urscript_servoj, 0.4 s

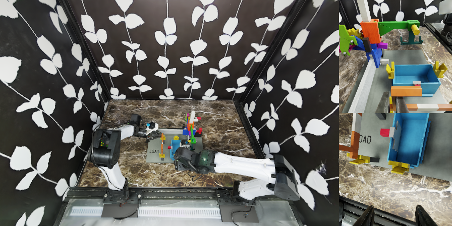R joints 71 81 57 -40 12 61, 142 -3 130, 33 34 -88, 16 -94 -30, 51. L joints -6 102 54 -22 73 70, 308 109 135, 0 -97 -26, -100 0 -2, 8. Camera -124 59 883, 63 0 -77, 1 -100 1
servoj([1.2446, 1.4193, 0.9950, -0.6944, 0.2020, 1.0667]) # right
rq_move(114) # right
servoj([-0.1100, 1.7868, 0.9478, -0.3792, 1.2808, 1.2191]) # left
rq_move(234) # left

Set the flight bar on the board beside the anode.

rq_move(113) # right
servoj([-0.1099, 1.8339, 0.9385, -0.3474, 1.2821, 1.2253]) # left
rq_move(255) # left
